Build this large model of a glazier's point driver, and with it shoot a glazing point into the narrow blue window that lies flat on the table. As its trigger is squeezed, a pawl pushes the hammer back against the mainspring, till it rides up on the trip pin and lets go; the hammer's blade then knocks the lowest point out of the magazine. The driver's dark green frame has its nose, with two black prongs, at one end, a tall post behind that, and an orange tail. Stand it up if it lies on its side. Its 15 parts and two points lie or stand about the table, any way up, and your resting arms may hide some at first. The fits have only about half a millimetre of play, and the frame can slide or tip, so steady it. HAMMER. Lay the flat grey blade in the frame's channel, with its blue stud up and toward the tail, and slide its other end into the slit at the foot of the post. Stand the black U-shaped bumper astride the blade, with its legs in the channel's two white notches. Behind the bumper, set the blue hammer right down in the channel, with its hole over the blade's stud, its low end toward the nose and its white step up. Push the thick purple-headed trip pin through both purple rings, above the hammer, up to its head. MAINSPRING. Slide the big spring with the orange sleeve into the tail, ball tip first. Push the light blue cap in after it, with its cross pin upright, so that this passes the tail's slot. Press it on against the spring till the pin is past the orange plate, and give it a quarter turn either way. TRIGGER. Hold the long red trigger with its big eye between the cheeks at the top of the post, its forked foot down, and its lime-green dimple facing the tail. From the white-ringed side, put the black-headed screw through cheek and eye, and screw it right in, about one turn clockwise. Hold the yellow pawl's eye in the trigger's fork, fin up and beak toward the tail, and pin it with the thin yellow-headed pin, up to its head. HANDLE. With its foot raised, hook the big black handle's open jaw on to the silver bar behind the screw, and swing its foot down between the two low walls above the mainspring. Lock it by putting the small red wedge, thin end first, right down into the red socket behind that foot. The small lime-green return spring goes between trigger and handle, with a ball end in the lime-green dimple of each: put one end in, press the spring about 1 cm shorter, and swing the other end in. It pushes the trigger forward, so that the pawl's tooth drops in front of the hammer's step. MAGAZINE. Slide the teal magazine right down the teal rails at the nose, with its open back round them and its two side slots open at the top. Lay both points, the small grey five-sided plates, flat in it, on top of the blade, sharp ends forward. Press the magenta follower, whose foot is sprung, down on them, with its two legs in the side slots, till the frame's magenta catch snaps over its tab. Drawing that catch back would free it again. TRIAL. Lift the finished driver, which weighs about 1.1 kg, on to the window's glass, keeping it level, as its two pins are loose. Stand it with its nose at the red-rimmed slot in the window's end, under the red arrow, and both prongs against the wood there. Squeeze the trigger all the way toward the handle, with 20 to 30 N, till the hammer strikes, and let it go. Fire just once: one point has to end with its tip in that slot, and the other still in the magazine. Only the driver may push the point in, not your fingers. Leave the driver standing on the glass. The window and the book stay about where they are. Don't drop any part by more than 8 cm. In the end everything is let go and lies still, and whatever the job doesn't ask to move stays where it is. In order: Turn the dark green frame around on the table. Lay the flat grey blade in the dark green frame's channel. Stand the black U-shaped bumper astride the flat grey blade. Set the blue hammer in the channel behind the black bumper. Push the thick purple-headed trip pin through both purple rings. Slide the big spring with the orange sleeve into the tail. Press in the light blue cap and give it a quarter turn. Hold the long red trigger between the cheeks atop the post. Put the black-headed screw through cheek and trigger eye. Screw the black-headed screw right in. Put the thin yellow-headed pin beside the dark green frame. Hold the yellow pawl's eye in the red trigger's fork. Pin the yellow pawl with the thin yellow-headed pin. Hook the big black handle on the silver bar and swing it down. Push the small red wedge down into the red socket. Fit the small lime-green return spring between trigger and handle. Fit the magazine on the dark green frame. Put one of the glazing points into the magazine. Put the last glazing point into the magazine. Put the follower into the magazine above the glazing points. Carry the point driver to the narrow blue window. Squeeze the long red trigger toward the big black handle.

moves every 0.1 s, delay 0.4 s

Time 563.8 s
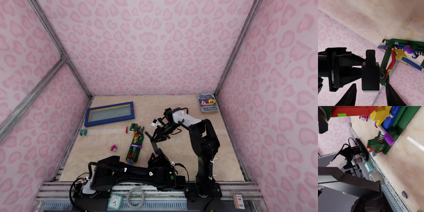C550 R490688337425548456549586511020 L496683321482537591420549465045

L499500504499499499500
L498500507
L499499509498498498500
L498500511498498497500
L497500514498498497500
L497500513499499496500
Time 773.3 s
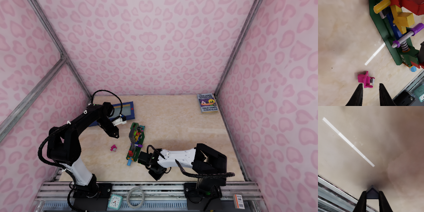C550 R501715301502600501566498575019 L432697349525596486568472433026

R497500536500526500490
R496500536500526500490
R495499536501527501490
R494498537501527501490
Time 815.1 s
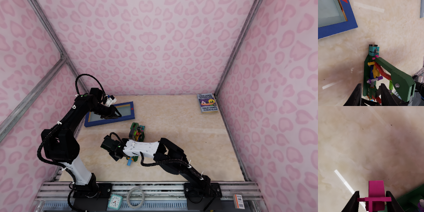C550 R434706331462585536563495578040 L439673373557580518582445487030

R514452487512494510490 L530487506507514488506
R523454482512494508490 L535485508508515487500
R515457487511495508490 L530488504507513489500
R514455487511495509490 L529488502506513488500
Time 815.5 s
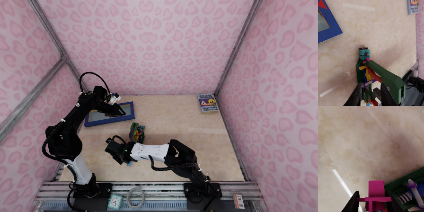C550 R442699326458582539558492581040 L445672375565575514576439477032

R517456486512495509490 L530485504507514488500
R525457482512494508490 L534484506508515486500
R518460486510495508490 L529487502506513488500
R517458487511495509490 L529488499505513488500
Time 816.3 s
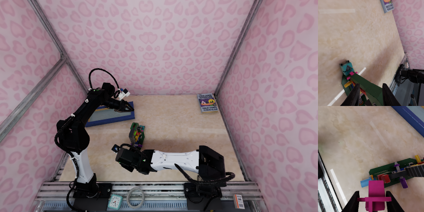C550 R457683314447573543548484586040 L459667381579561506558430457035

R528469511512495508490 L522489496503511490500
R526475511511495506490 L519489497503510491500
R518473522512494510490 L515492494502508492500
R510474530511492512490 L510494492501506494500
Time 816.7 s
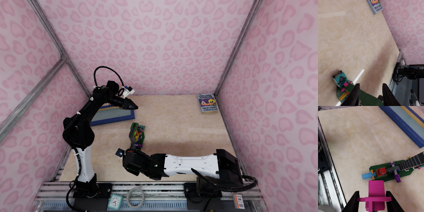C550 R463675309440567544543480588040 L466665383584555500547428449035

R511479537512490512490 L508494493501504495500
R504478525510490511490 L507495494501504496500
R501473521511488513490 L507495495501504496500
R501471524512487514490 L506496495500503496500
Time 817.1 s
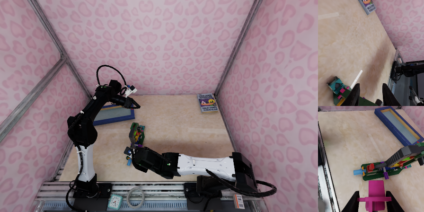C550 R473673316437561548541474587040 L469663383586551497541427445035

R506472531513486515490 L505497497500502497500
R504472524512489513490 L503499499
R500470520513486513490
R501469522514485514490
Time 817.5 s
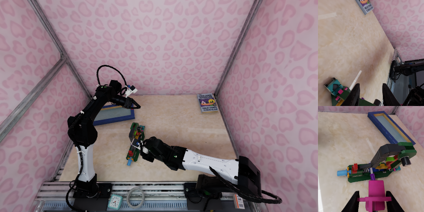C550 R478673327432555548538471588040 L470663382587549495538427444035

R505470530515485515490
R503476523513488512490 L499502501
R494479520514486512490
R491480524515486513490
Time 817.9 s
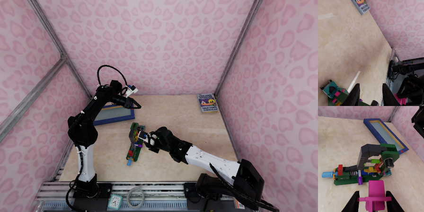C550 R482671338425547547535468588040 L471662382588547494536426444035

R492481532515487514490
R491481538516489516490 L500502501
R485476536518488518490
R480470537519488519490
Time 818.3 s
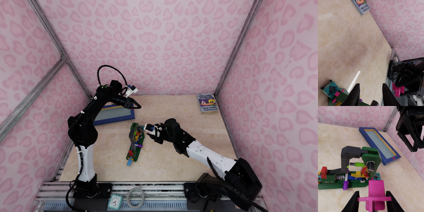C550 R485670349419537545532465588040 L471662382588547494536426444035

R482463527519490517490
R484459527519492517490 L499502500
R485460525518492516490
R486467528516493515490
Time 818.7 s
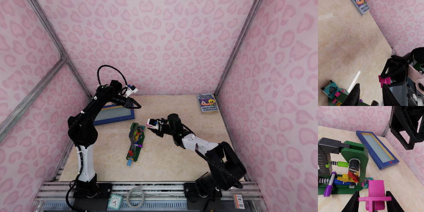C550 R484677363414528542531465588040 L471662382588547494536426443035

R489472524513494513490
R491473518512495512490
R493471510511496510490
R494473509510496509490
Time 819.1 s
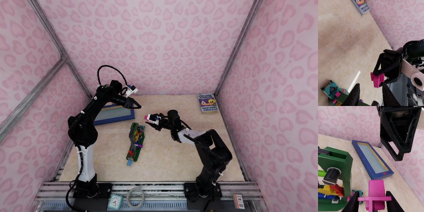C550 R480674373409514539531459586040 L471662382588547494536426443035

R495475508509497508490
R495478510508497507490
R496481510507498506490
R496481509507498506490
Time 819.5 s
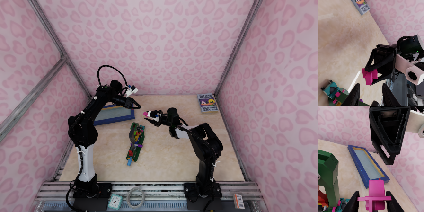C550 R479673378407506537531457584040 L471662382588547494536426443035

R496482509507498506490
R497482508506498506490
R497482505506498505490
R498482502505498504490
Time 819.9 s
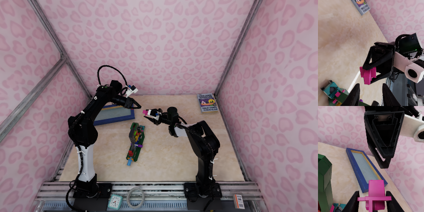C550 R478672381407502536532455584040 L471662382588547494536426443035

R498482501505499504490
R498482501505499504490
R498483501505499503490
R498486501504499503490
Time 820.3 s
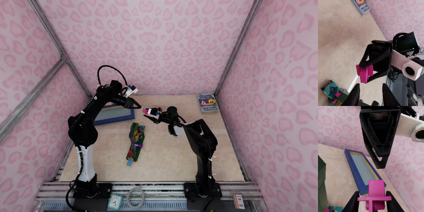C550 R477672382406499535532455583040 L471662382588547494536426443035

R499491501
R500496500
hold
hold
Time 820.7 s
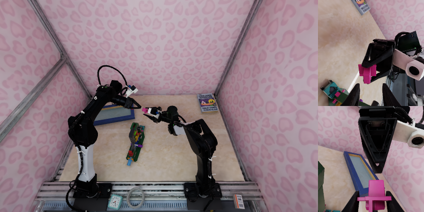C550 R477669383406496535532453582040 L471662382588547494536426443035

hold
hold
L501500500
L503501501500501501500
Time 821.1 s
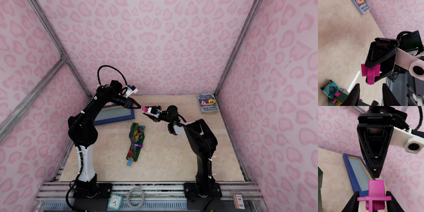C550 R477667383406494534533452582040 L471662382588548494536426444035

L505502501500501502500
L508502502500502503500
L510499501502502502500
L511496500503501501500
L509495499
L508496501
L509496501
L508495501503500500500
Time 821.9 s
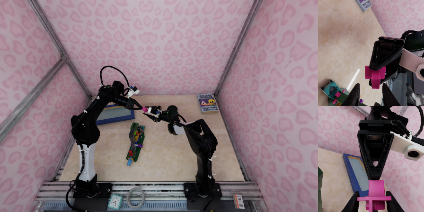C550 R477667383406494534533452582040 L473665382586550491537425445035

L507493501503500499500
L506491502504500499500
L505491503504499499500
L504491502503499499500
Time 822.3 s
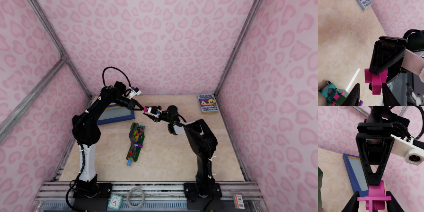C550 R477667383406494534533452582040 L475667382586550491538425446035

L504491501503499499500
L503490501503499499500
L503490501503500499500
L502489500504500499500
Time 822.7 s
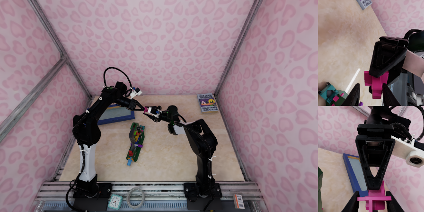C550 R477667383406494534533452582040 L476667382586550491538425445035

L501489500503500499500
L501490500503500499500
L500490500
L500491499
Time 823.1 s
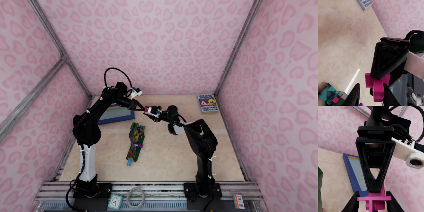C550 R477667383406494534533452582040 L477668382586550491538425445035

L500493500
L500495500
L500498501
hold
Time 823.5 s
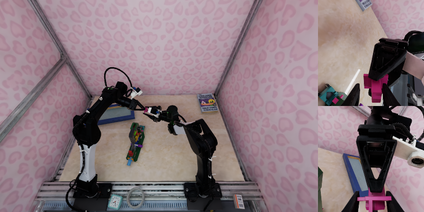C550 R477667383406494534533452582040 L477667382586550492537426444035

hold
hold
hold
hold
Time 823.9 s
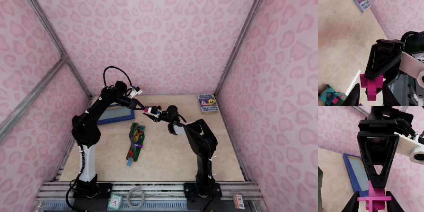C550 R477667383406494534533452582040 L477665382587550493537426443035

L500501499500500500465
L500502499500500500465
L500502499500500501487
L500502499499500500490
L500501499499500500490
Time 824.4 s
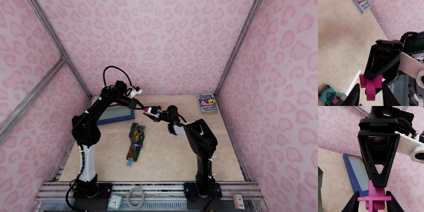C550 R477667383406494534533453582040 L477665382587550493537427443014

L500501499500500500490
hold
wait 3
R500500500500500500514
R500500500500500500514
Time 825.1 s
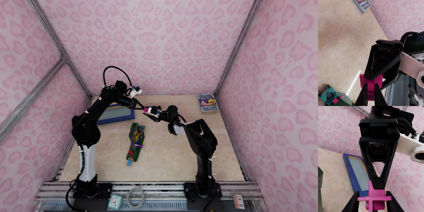C550 R477667383406494534532452582040 L477665382587550493537427443011

R500500500500500500513
hold
hold
hold
